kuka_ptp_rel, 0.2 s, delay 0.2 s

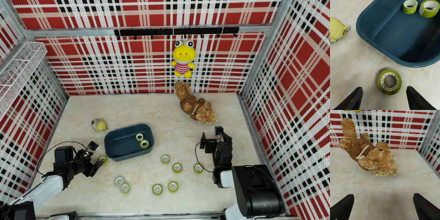R joints 3 89 16 59 5 -2, 383 -299 113, 97 -4 -24, -3 -100 4, 86. L joints 7 69 22 -2 25 37, 293 268 59, 63 -34 -69, -58 -80 -13, 64. Camera -101 -70 904, 63 1 -78, -1 -100 -1

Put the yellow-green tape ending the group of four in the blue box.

L: PTP_REL {A1 0.00, A2 -0.03, A3 0.08, A4 -0.22, A5 0.06, A6 0.11}
L: GRIP(64.3)
